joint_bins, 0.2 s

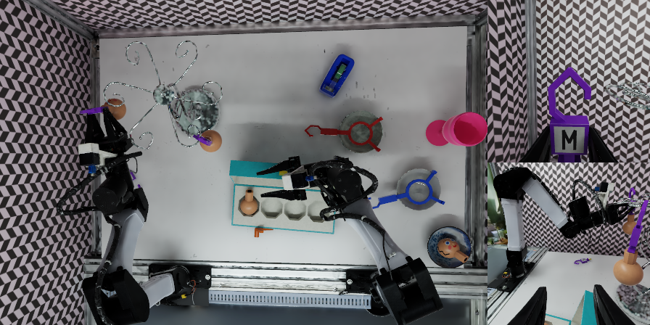R joints 26 106 59 62 -74 13, 308 29 250, -18 98 6, 98 18 0, 45. L joints 14 97 46 73 6 -3, 470 403 305, 93 13 35, 13 -99 1, 31. Camera 377 -4 1071, -2 10 -99, -1 -100 -10

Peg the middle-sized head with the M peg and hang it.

128 128 128 128 128 128 123 127 136 146 122 130 126 0
